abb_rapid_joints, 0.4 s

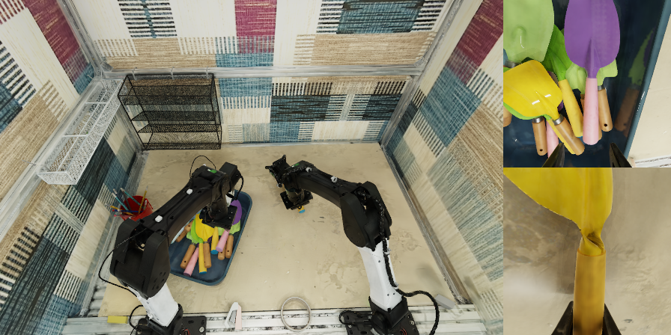R joints 32 127 101 -61 19 15, 399 -119 32, 19 -25 -95, 25 -93 29, 23. L joints -28 97 81 -74 0 -11, 270 162 121, -2 1 -100, -30 -95 -1, 43. Camera -116 64 876, 64 -1 -77, -3 -100 -1
T_ROB_R: MoveAbsJ [32.1,126.8,100.9,-61.3,18.5,15.5], vmax, fine, tool0;
T_ROB_R: g_MoveTo 23.4;
T_ROB_L: MoveAbsJ [-28.4,97.3,81.3,-74.4,-0.4,-10.5], vmax, fine, tool0;
T_ROB_L: g_MoveTo 43.3;

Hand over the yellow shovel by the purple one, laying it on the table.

T_ROB_R: MoveAbsJ [32.0,127.2,101.0,-62.8,18.2,16.0], vmax, fine, tool0;
T_ROB_R: g_MoveTo 0.0;
T_ROB_L: g_MoveTo 44.2;
